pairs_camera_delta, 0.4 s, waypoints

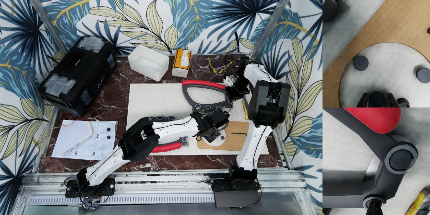R 364 -39 984, 0 51 86, 96 -25 14, 0. L 240 117 927, 39 20 90, 57 71 -41, 24. Camera 887, -1 -49 -87

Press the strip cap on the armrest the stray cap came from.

R: position x=+0 y=-14 z=-15 | L: position x=+1 y=-3 z=-2 rotation rx=+0.0 ry=+0.6 rz=-0.4 grip=+1
